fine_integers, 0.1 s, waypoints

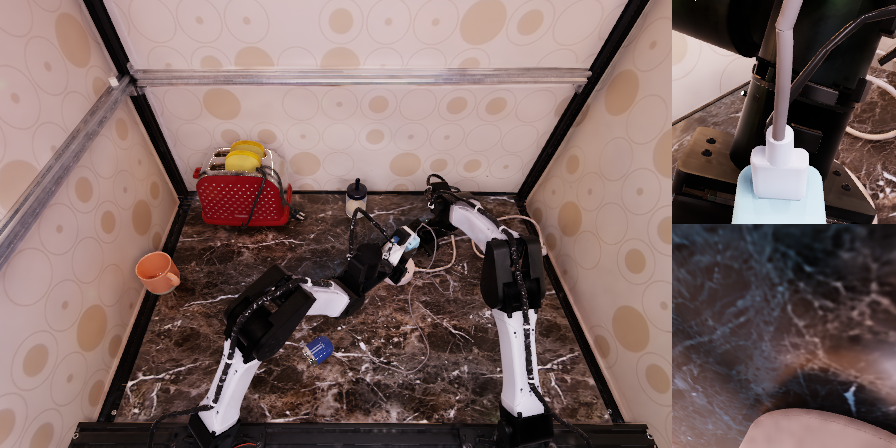R 479 -136 43, 5 51 -86, -68 -61 -41, 0. L 418 -124 143, 67 -73 -14, -74 -66 -10, 27. Camera -124 62 885, 64 0 -77, 0 -100 1
47908,-13561,4337,-24278,9656,2013,0,41754,-12358,14293,18583,-9260,16786,2722

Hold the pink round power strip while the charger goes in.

46802,-13203,3856,-24355,9741,2612,0,40290,-10737,10368,19531,-10973,16273,0
